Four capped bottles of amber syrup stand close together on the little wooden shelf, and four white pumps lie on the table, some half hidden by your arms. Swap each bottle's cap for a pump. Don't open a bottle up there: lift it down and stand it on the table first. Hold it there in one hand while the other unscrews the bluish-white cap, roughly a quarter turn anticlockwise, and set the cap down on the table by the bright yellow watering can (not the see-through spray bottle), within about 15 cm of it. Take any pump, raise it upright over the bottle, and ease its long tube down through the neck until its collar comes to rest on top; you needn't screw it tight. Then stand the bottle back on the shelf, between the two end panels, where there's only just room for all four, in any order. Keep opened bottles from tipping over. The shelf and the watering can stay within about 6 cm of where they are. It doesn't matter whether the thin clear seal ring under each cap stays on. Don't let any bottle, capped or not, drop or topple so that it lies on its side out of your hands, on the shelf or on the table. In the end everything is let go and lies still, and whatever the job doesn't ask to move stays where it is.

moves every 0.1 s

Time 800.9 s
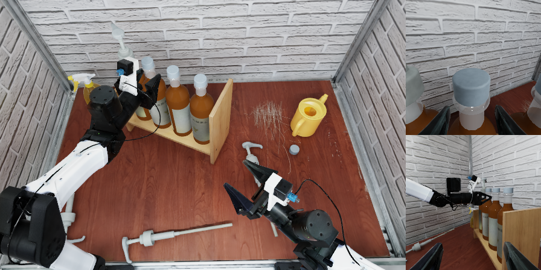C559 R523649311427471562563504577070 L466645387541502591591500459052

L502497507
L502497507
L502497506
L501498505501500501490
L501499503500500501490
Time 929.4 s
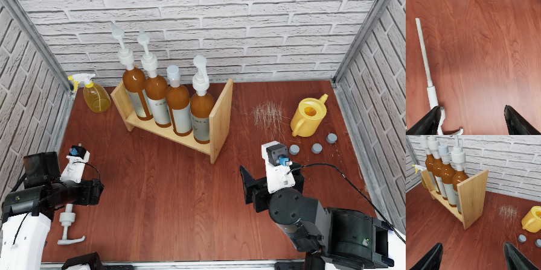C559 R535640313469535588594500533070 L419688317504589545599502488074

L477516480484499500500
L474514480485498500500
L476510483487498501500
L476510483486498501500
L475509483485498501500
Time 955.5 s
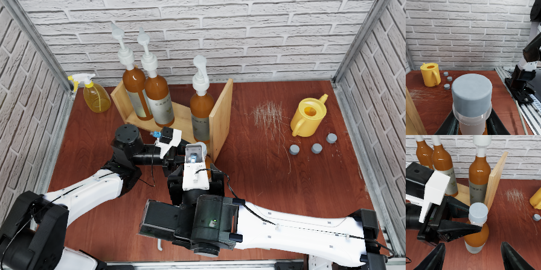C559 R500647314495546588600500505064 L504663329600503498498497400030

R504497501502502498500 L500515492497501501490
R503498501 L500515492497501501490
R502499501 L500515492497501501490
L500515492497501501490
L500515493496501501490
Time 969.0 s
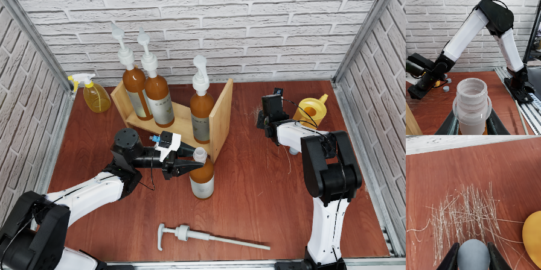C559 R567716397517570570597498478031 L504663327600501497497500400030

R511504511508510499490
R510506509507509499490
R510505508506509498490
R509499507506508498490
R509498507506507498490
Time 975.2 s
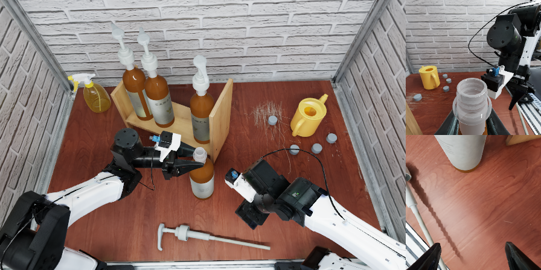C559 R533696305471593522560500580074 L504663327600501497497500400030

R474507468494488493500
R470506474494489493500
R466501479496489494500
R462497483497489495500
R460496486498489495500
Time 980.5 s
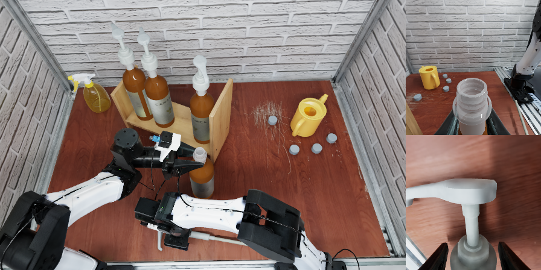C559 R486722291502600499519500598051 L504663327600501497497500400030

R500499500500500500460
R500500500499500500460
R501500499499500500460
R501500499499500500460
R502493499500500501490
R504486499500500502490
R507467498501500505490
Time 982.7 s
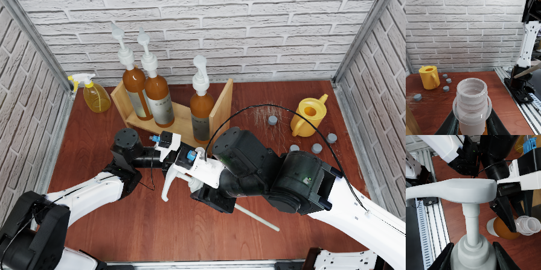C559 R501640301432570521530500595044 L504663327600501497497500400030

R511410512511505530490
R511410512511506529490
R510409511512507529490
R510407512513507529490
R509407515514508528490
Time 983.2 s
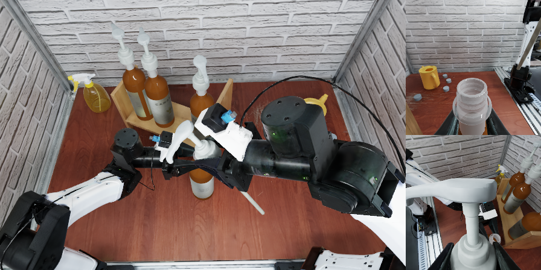C559 R506611307418545536540500592044 L504663327600501497497500400030

R507407519514509528490
R500413527515509528490
R496421534515510527490
R493440536513508524490
R492453531512505521490
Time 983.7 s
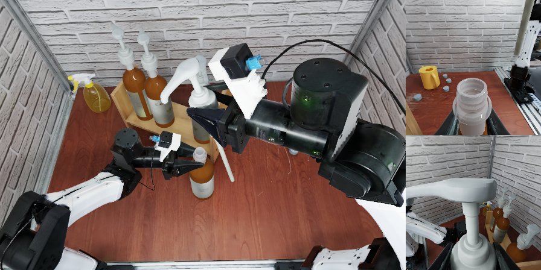C559 R503588318414518548549501587044 L504663327600501497497500400030

R495463525512504518490
R496467519511502516490
R497470515510501514490
R498472512510501512490
R498476509509501511490
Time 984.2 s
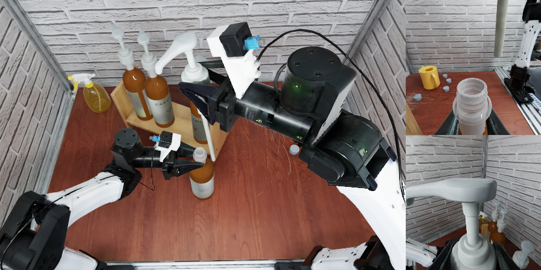C559 R501583326415506552552501585044 L504663327600501497497500400030

R499479508508500510490
R499481508507500509490
R499482508507501509490
R500483507507500508490
R501484504506500507490
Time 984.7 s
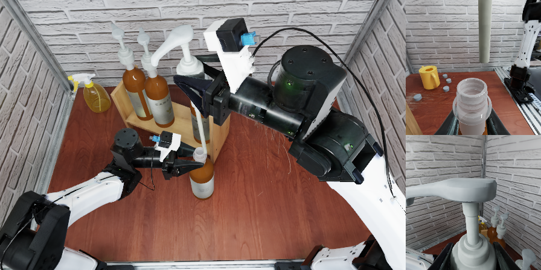C559 R499583329415501553553501585044 L504663327600501497497500400030

R503483502506500506490
R504483500506500506490
R504484499506500506490
R505484499506500506490
R505485499505500505490
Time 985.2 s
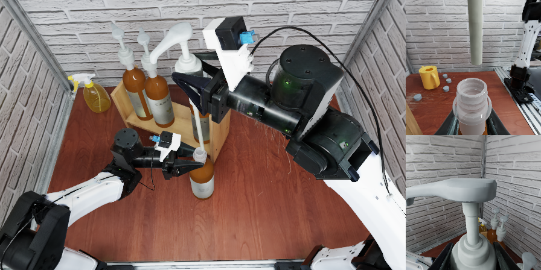C559 R498582330415499553553501585044 L504663327600501497497500400030

R505485498505500505490
R505485496504500504490
R504489496503500503490
R504493496
R504495497
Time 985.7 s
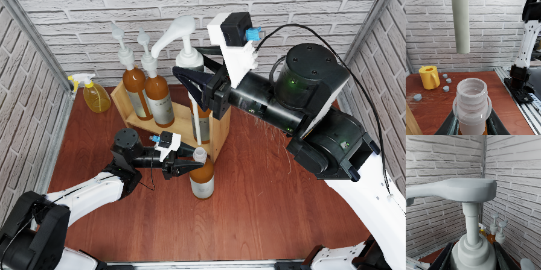C559 R499579329415494552552500585044 L504663327600501497497500400030

R503498498
hold
R499502501
R499502501
R499502501
R499502501
R499502501
R499502501
R499502501
R499502501
R499502501
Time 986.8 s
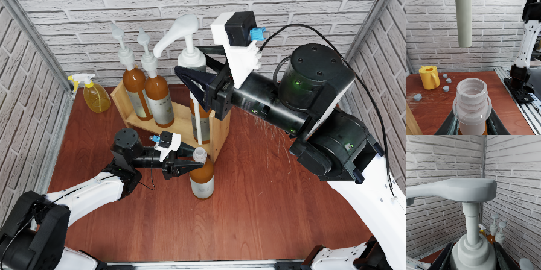C559 R500578329415494552553500585044 L504663327600501497497500400030

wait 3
R499504501
R499508501
R499513501499500500490
R500517500
R502513498
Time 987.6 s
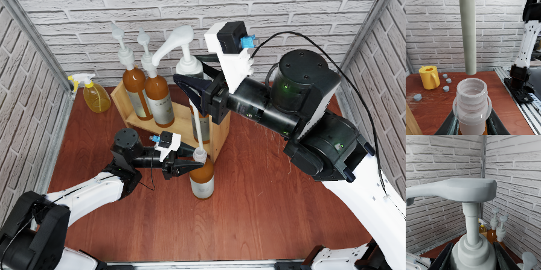C559 R498585330415499553553501585044 L504663327600501497497500400030

R504507495502500503490
R505504494503500504490
R505505495503500504490
R504517496503500503490
R504528496503500503490
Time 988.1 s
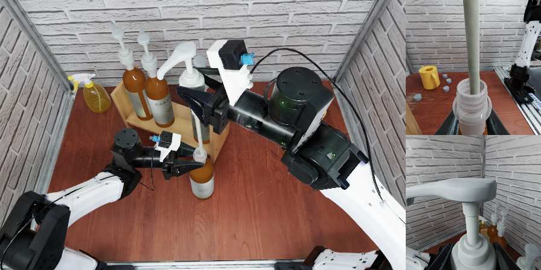C559 R499593330415498553553502585044 L504663327600501497497500400030

R503536497503500503490
R503536497503500503490
R503527497504500504490
R503525496504500504490
R504525495505500505490
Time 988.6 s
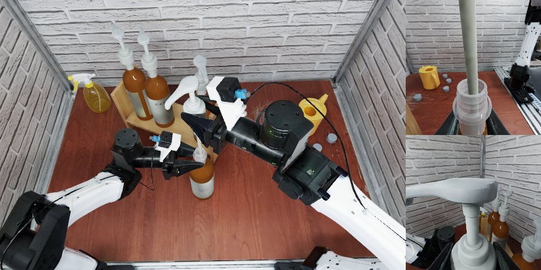C559 R499612330415501553553503585044 L504663327600501497497500400030

R504522495505500505490
R504518496505500505490
R503512496506500505490
R504509496506500505490
R504506495505500505490
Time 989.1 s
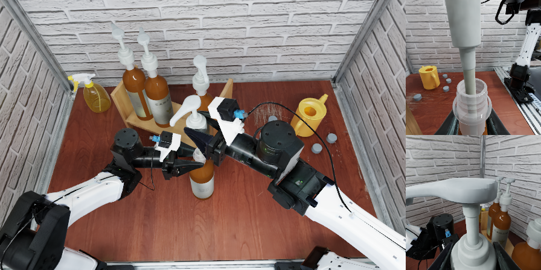C559 R499624330415500553553503585044 L504663327600501497497500400030

R504503496505500504490
R504500495505500504490
R504500496504500504490
R504501495504500503490
R503502496503500503490
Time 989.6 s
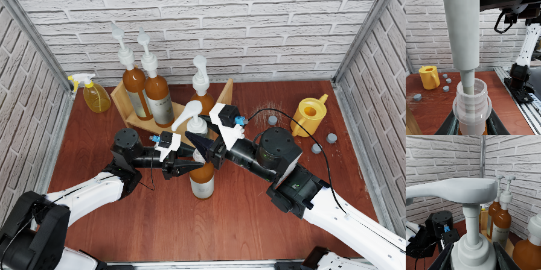C559 R499627330415498553553502585044 L504663327600501497497500400030

R503503496503500503490
R503502496503500503490
R504500496503500502490
R504496496503500502490
R504495496503500502490
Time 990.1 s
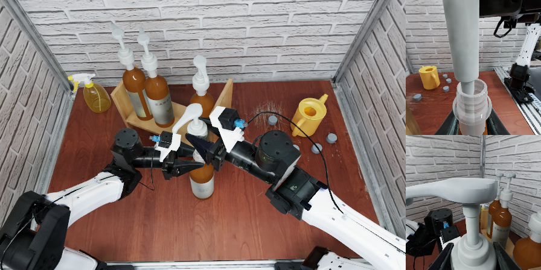C559 R499629330415498553553502585044 L504663327600501497497500400030

R503495496503499502490
R503495496503500502490
R503496496502500502490
R502498498
hold
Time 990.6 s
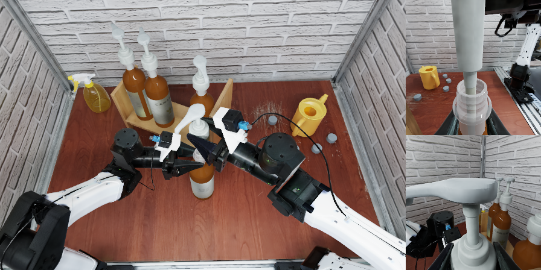C559 R500627329415494553553501585044 L504663327600501497497500400030

hold
R499503500
R499503500
R499503501
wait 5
R500504500
R500507499
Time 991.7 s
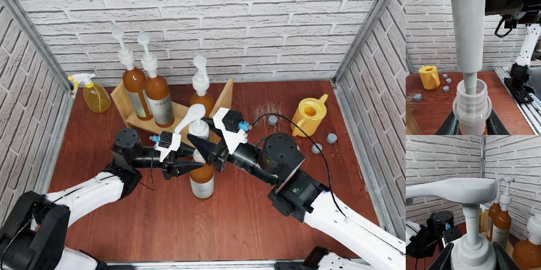C559 R500628329415495553553501585044 L504663327600501497497500400030

R500510499
R500510499
R501509499
R501509499
R501511499501500500490
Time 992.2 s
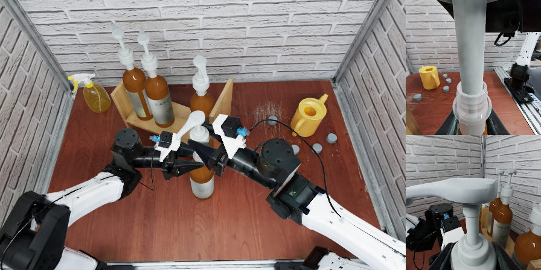C559 R500634328415496553553502585044 L504663326600501497497500400030

R501513500
R500518500
R500524500
R499529500
R499531502499501498490
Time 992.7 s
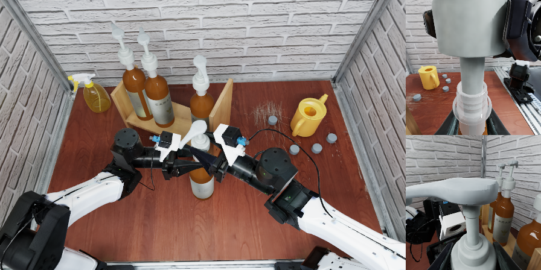C559 R500642328415496552552502585044 L504663326600501496496500400030

R499522502
R500515502
R500510502
R500511502
R500513502
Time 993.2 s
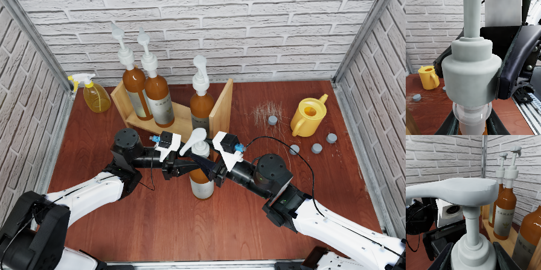C559 R500650328415497552552502585044 L504663326600501496496500400030

R500509502
R500506502501501499490
R500509502
R500512502
R500514502
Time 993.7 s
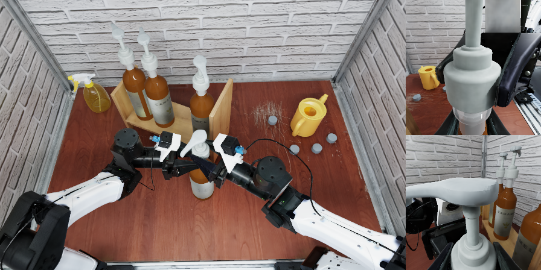C559 R500650328415495552552501585044 L504663326600501496496500400030

R500514502
R500514502498501497490
R500514502497501496490
R500514502497501496490
R500514502497501496490
R500514502497501496490
R500514502497501496490
R500514502497501496490
R500514502497501497490
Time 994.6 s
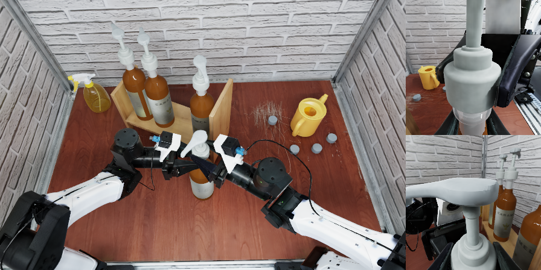C559 R500650328415494552552501585044 L504663326600501496496500400030

R500513502497501497490
R500513502497501497490
R501512502497501497490
R501506501
R501502501
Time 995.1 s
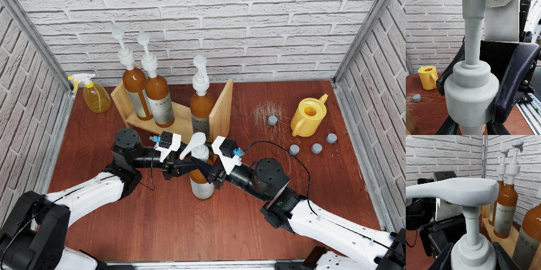C559 R500653328415496552552501585044 L504663326600501496496500400030

R501502500
R501502500
R501502500
R501502500
R501502500
R501502500
R501502500499500499528
R501501500500500499528
R501500500500500500525
R499492498502499502500
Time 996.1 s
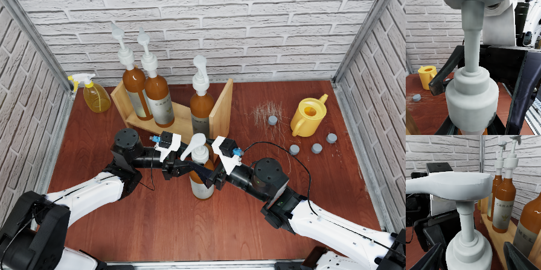C559 R501656329416500554554502584070 L504663326600501496496500400030

R498492497502498502500
R498492498502498502500
R503492496502499502500
R508491493502499502500
R519490485502499502500 L501494500
R529487479503499502500 L501488500
R525483482504499503500 L500487501
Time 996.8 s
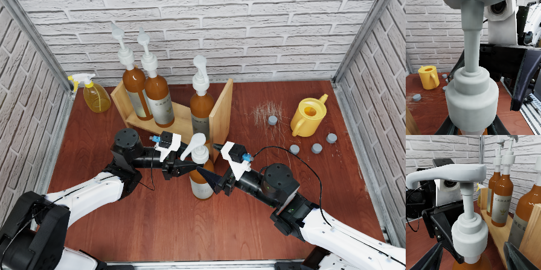C559 R507656324416501554554502584070 L504663326600501497497500400030

R525482481504499503500 L500481501
R526487480503498502500 L500475500502500499490
R522492483 L500474499502501498490
R517491486 L500475498504502497490
R510492489 L500475497505502497490
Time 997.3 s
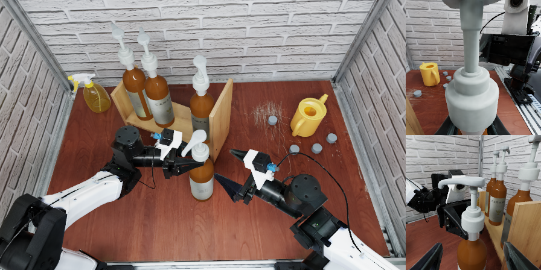C559 R517653318416499554554502584070 L504663327600503498499496400030

R506496493 L500475496505502497490
R503493495 L500475496505502496490
R500491498 L499475497506502496490
R500491499503499502500 L500476497506502496490
R500489499503500502500 L496471501508498495490
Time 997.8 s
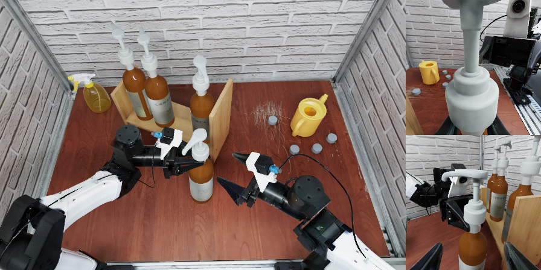C559 R518654317415501553553503585070 L504663327600504499499493400030

R500488499503500502500 L493466505510493495490
R500488500503500502500 L488456513514485493490
R500489500503500502500 L483446521518477492490
R500489500503500502500 L477435527524472490490
R500489500503500502500 L473425529528470489490
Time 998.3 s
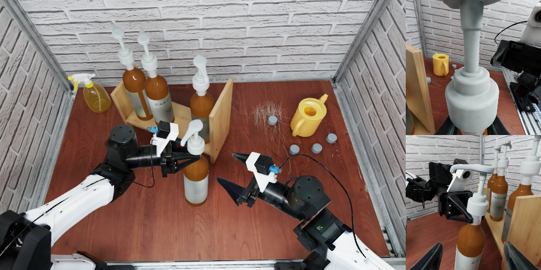C559 R518654317415501553553503585070 L500660332598509516517484403030

R500489500503500502500 L479430522529477489490
R500490500503500502500 L486437514528485490490
R500493500 L484434514528485490490
R500497500 L478426517529481490490
L480422514531484489490
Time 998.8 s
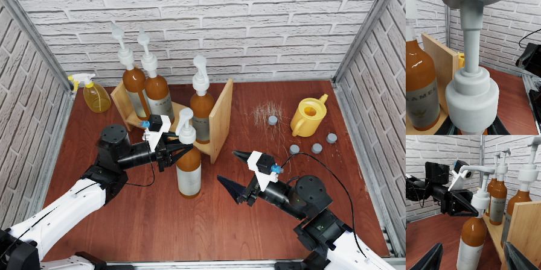C559 R518651317415498553553501585070 L494659338592513536538484409030

L484419509533488488490
L490420504535493488490
L494422501534496488490
L495423499534498488490
L496422498534498488490
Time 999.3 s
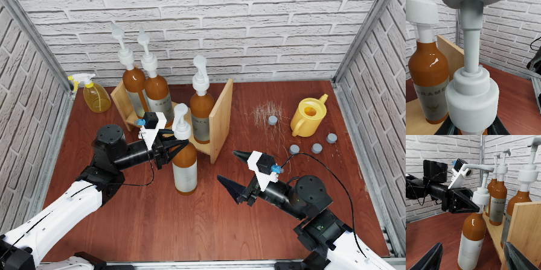C559 R518651317415498553553501585070 L492657340589513543544485412030

L496423498534499488490
L497427499533499489490
L496432503531497490490
L487431510529490490490
L478431516527483490490
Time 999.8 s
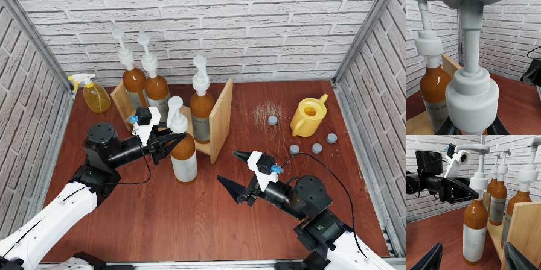C559 R518651317415498553553501585070 L490647341588506547547494412030

L477437516525483491490
L473436520523479491490
L470435523522476491490
L476443518521480492490
L474441518521478491490
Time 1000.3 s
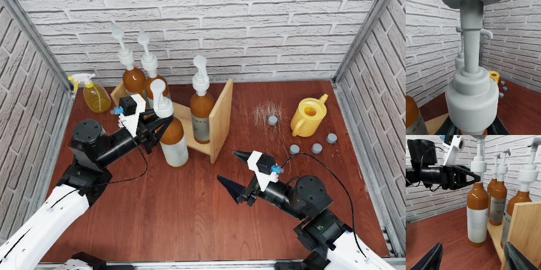C559 R518651317415498553553501585070 L482639347576502565565498424030

L473437519522475491490
L474434519522471489490
L475430518523469488490
L481431511525476488490
L488431513525479488490
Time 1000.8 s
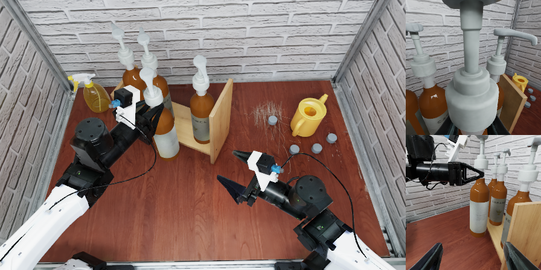C559 R518651317415498553553501585070 L475637354554504584584498446030

L494432518525480487490
L503433527525484488490
L510436537525488488490
L513439542525492488490
L514439541526494488490
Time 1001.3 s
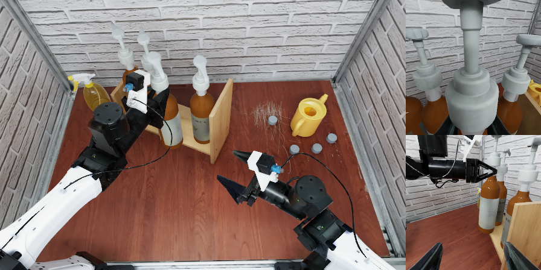C559 R518651317415498553553501585070 L479636367544507590590499456030

L515436538528496488490
L509431523529497487490
L503427510531497486490
L499425499531497486490
L498425497530497486490
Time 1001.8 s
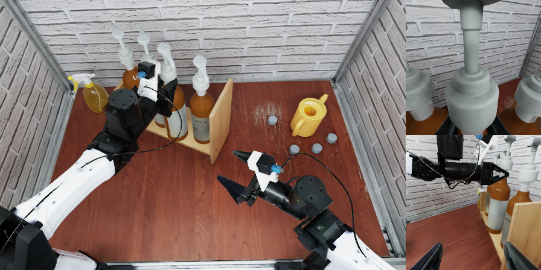C559 R518651317415498553553501585070 L482638375543508590590499457030

L498426497530497487490
L498427497530497487490
L504428509530498487490
L506439512529499487490
L506453512527499487490
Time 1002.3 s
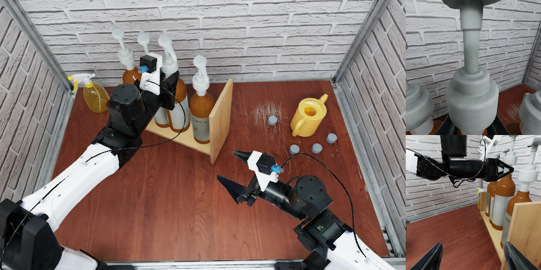C559 R518651317415498553553501585070 L484635379541502591591500459030

L502465503525500488490
L499471497522500489490
L499483496517500492490
L499496497512500495490
L501507499508500497490
